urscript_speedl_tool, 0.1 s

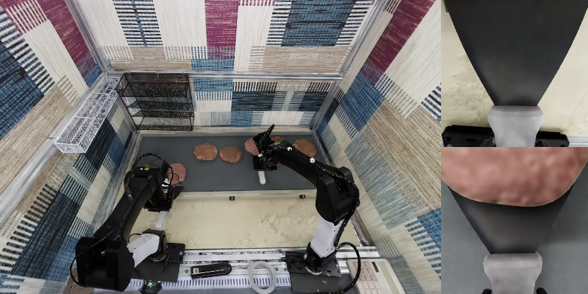R 203 766 500, -2 95 32, 100 2 1, 31. L -225 747 282, 0 100 -8, 100 0 2, 31. Camera 865, 1 77 63, 100 -1 0

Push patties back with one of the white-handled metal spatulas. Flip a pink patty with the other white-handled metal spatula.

speedl(in_tool([-0.103, -0.003, -0.054, 0.03, 0.03, -0.01]), a=5) # right
rq_move(255) # right
speedl(in_tool([0.089, 0.005, -0.036, 0.01, -0.10, -0.03]), a=5) # left
rq_move(255) # left
